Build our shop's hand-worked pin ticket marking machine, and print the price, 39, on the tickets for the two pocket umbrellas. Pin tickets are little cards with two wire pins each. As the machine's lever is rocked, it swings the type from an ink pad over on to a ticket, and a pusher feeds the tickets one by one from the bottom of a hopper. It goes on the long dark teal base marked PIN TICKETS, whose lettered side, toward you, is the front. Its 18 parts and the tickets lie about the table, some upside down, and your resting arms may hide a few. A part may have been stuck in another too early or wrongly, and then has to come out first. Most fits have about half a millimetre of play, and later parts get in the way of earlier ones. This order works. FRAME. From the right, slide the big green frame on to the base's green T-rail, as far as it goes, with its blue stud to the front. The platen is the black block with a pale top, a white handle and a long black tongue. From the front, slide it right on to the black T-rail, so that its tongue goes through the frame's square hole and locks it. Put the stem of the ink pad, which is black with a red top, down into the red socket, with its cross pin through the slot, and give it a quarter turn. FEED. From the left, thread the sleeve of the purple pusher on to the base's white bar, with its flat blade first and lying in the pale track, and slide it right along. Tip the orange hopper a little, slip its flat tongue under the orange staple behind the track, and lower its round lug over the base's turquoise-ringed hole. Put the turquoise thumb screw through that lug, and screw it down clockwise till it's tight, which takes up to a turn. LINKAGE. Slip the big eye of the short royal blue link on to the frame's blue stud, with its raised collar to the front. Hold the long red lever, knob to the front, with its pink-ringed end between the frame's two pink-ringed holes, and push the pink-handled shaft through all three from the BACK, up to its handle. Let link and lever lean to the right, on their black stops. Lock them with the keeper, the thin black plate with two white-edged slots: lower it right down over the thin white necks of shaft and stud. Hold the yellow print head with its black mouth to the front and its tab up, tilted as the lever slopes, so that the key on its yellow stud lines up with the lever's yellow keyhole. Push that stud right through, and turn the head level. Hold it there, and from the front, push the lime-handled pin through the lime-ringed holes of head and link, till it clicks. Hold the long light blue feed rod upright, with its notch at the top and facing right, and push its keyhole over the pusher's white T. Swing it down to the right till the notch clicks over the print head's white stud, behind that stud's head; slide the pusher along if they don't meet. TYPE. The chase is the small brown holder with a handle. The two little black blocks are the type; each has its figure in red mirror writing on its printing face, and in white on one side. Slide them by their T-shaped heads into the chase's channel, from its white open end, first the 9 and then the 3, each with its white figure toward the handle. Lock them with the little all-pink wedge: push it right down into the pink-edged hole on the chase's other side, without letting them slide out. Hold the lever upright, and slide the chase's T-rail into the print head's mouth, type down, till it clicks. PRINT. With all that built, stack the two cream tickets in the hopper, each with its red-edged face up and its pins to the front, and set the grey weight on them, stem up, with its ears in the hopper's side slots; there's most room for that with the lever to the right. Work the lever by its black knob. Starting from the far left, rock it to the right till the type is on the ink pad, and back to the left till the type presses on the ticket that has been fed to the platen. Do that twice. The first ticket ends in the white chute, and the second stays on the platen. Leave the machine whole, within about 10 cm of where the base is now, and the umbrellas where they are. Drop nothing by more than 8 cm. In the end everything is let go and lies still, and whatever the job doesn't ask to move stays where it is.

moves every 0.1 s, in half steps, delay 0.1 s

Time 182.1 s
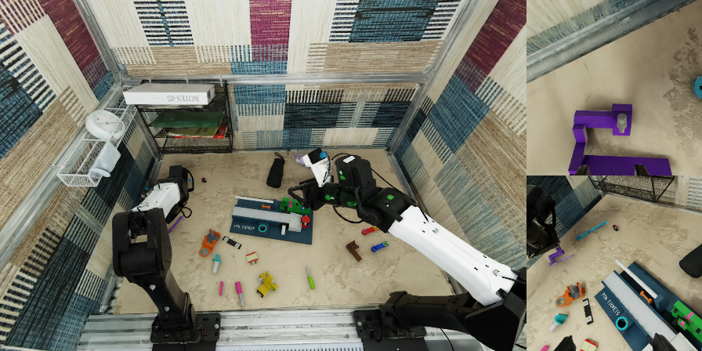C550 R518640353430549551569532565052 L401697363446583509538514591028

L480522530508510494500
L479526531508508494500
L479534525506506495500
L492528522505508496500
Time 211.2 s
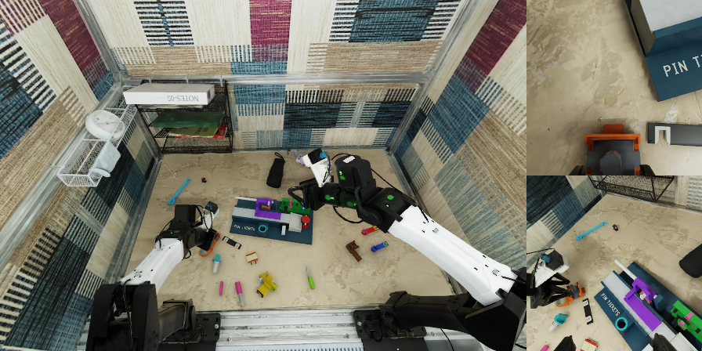C550 R518640354430549551569532565052 L448702349522584550590502456034

L500506516505496503500
L500508513505498503500
L502512512
L502508509
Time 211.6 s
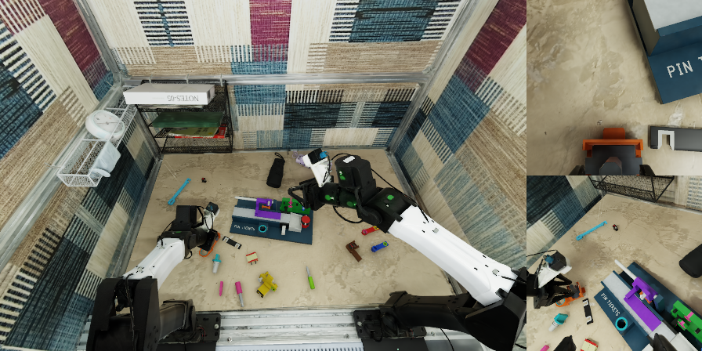C550 R518640354430549551569532565052 L448704350522584550590502457034

L502502512
L500496513505498503500
L499496511505496503500
L501496510504496502495
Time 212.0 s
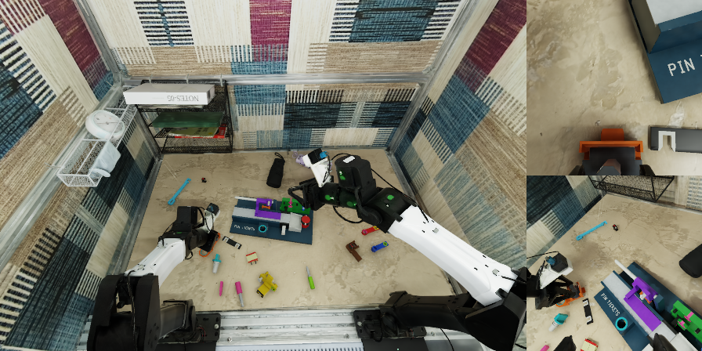C550 R518640354430549551569532565052 L448705350522584550590503456034

L501496510504498502495
L499498508503498503490
L500498506503498503490
L498498504501498502490
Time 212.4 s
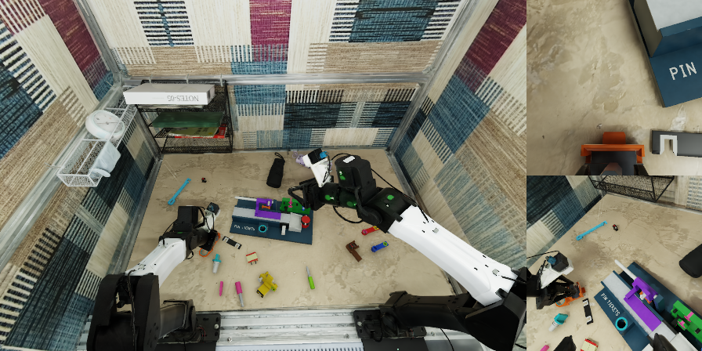C550 R518640354430549551569532565052 L448705351521583551590504457022

L500498503501498502493
hold
hold
hold
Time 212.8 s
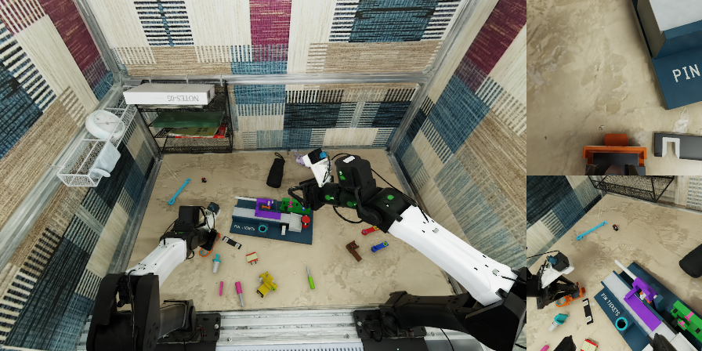C550 R518640354430549551569532565052 L448705351520583552591505458016

hold
hold
L500498500502502499495
L500498500502502499495
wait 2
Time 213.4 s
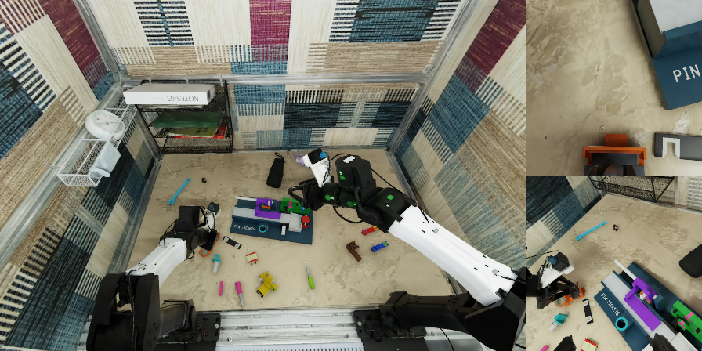C550 R518640354430549551569532565052 L448705351520583552591505458013

hold
L503500500499502498495
L503500500499502498505
hold
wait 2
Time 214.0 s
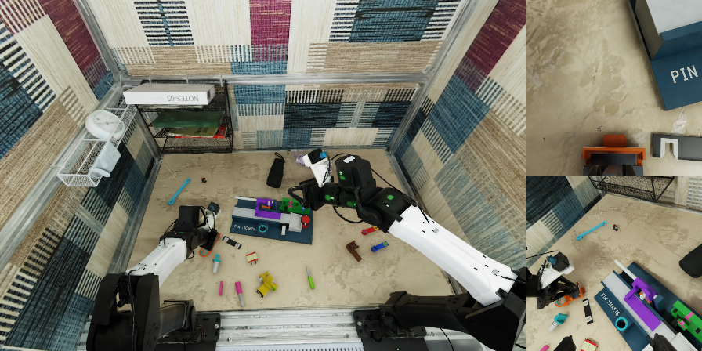C550 R518640354430549551569532565052 L448704351520583552590504457013

hold
hold
hold
hold
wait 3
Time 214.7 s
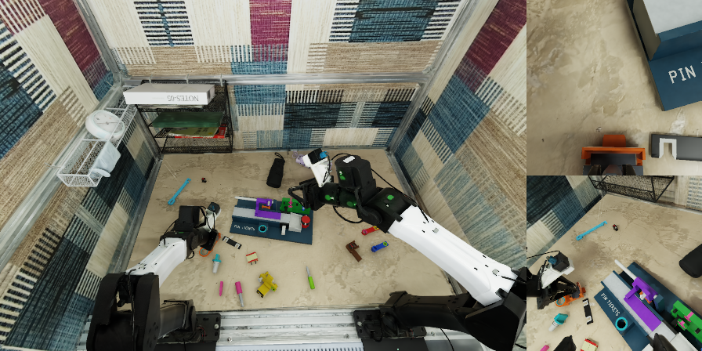C550 R518640354430549551569532565052 L449704351521583552590504457013

hold
L503482497
L506466495496502498500
L505448503500504497500
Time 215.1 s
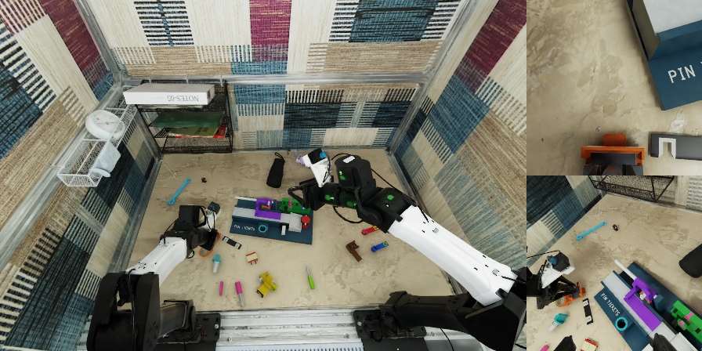C550 R518640354430549551569532565052 L449704351521584550590503457013

L502434512506506495500
L484436516511508491500
L463442518512508490500
L440460516514506488500
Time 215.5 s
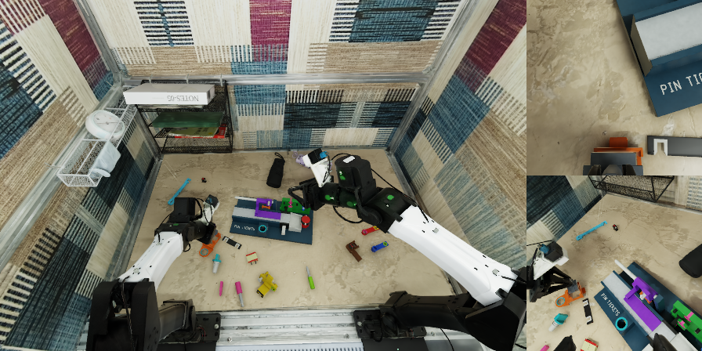C550 R518640354430549551569532565052 L446695354524582552590501456013

L432470516517508489500
L442480512518508490500
L442494509518508490500
L444500508521506490500
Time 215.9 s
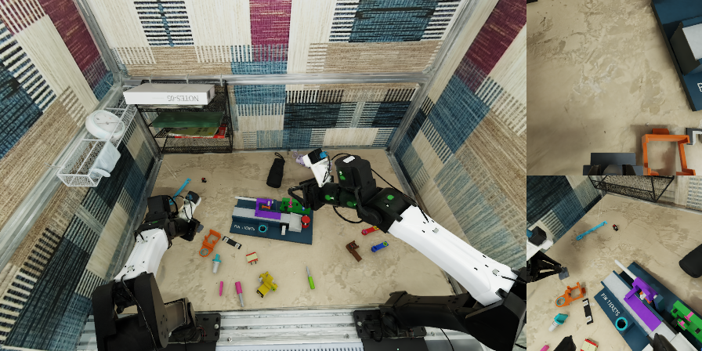C550 R518640354430549551569532565052 L433693355527578557591499458013

L450504509520504493500
L455510506520504496500
L467514502519506497500
L472518498517504499500
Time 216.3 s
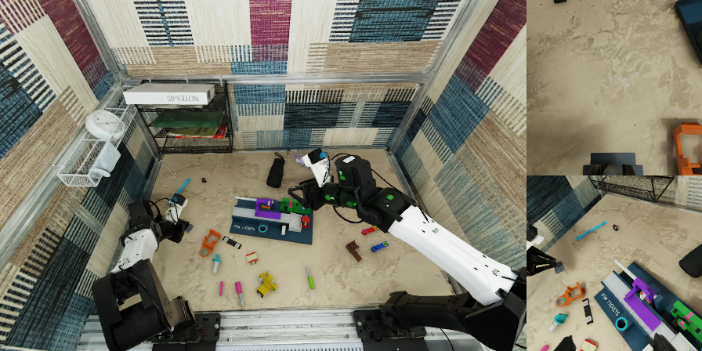C550 R518640354430549551569532565052 L423694356528573562592499460013

L483520499514504498500
L493520498512504498500
L497518500509504498500
L499518498507502499500
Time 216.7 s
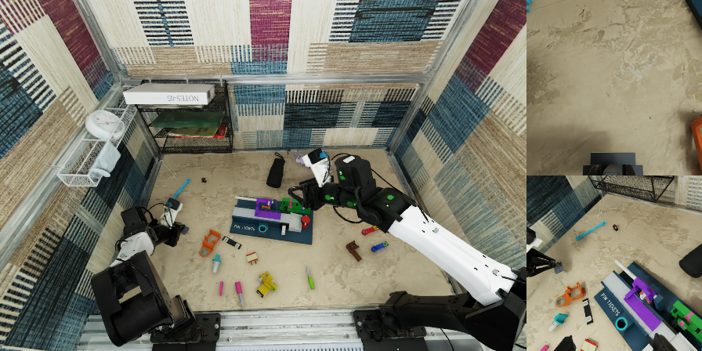C550 R518640354430549551569532565052 L420698355529571565592499460013

L499512498507502499500
L503514497
L503516497503502497500
L506520495
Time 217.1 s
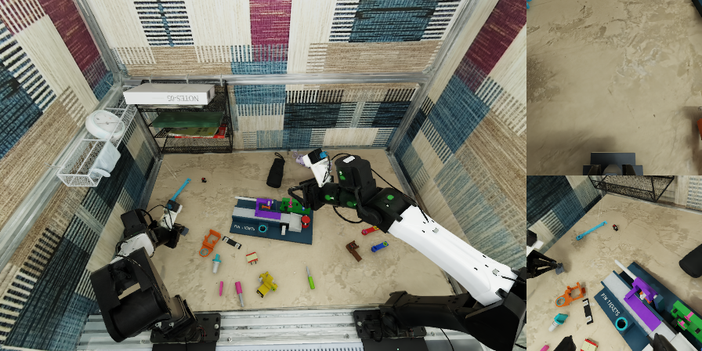C550 R518640354430549551569532565052 L420700355529570565592500460013

L506516495
L506510495
L506504498
L504502499
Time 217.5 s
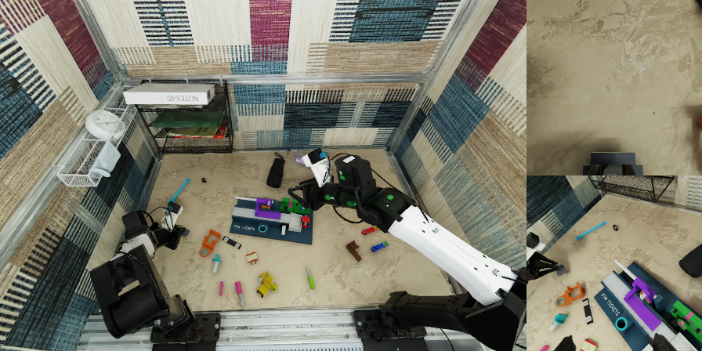C550 R518640354430549551569532565052 L420701355529570565591500459013

L505504496
L505502496
hold
hold
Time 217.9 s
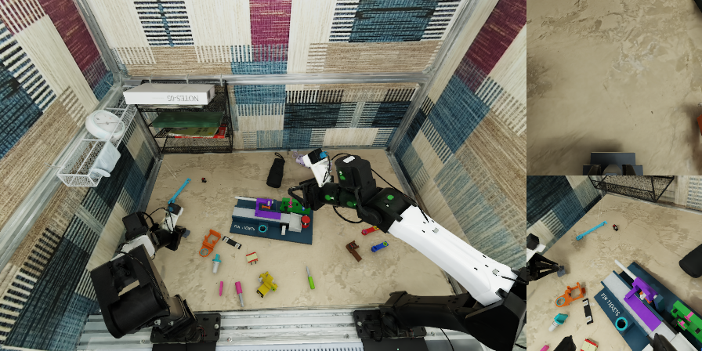C550 R518640354430549551569532565052 L421702354530570565591499459013

hold
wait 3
L498504501
L495510504501500502500
L496516501
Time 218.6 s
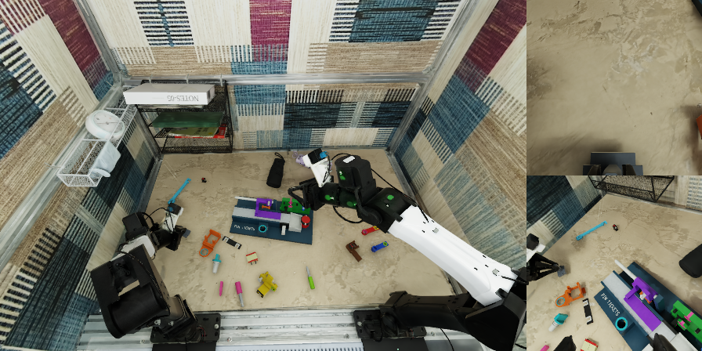C550 R518640354430549551569532565052 L420702354530569566591500459013

L497522500
L500522497
L500516500
L498508501
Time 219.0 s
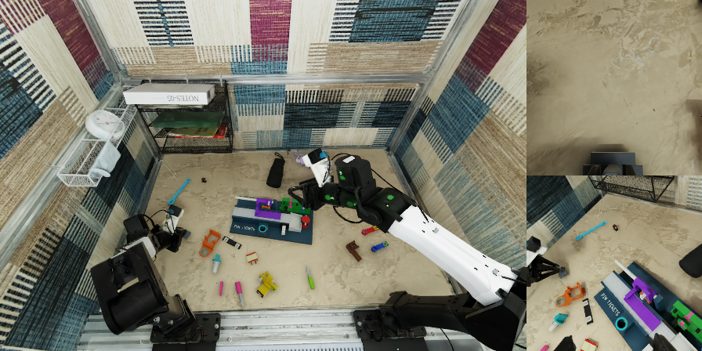C550 R518640354430549551569532565052 L420705354530569566591500459013

L497504503
L498504501
L500506500
L500506500
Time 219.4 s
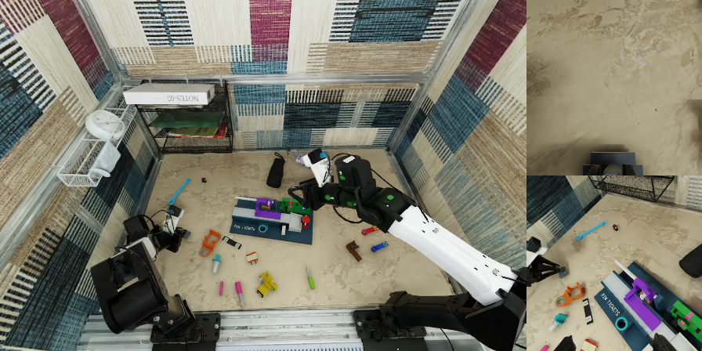C550 R518640354430549551569532565052 L420705354529569566591501459013

L500504500
hold
hold
hold
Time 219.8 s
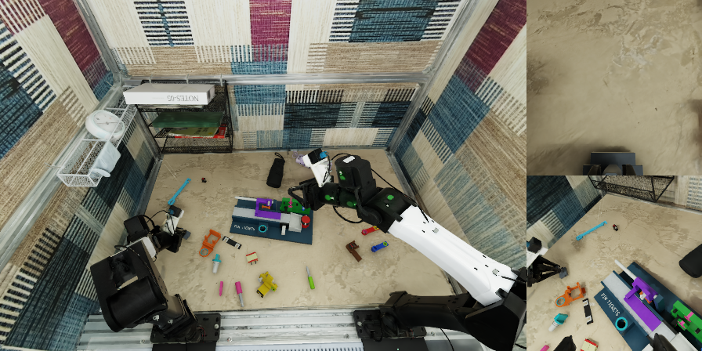C550 R518640354430549551569532565052 L420705354530569566591500459013

L501496502
L501494502502500499500
L501494502502500499518
L501494502502500499518
L500494503502498499512
L498496501
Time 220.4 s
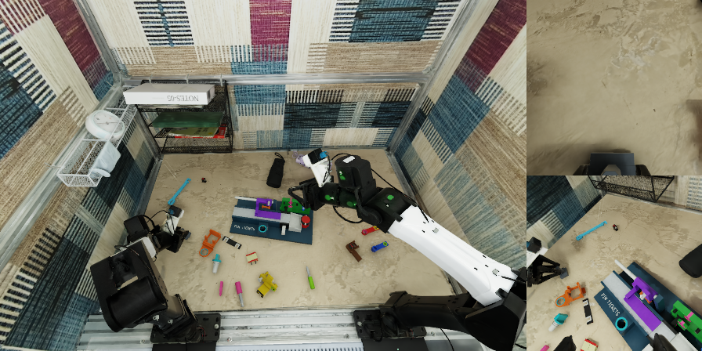C550 R518640354430549551569532565052 L421705354530568566591500458030

L498496501
L498496501
hold
hold
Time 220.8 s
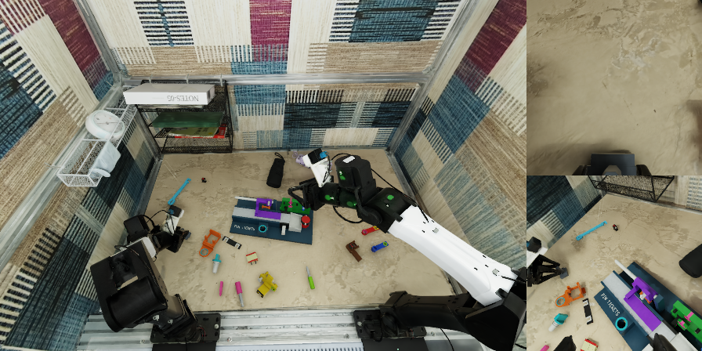C550 R518640354430549551569532565052 L420705354530568566591500459030

hold
hold
hold
hold
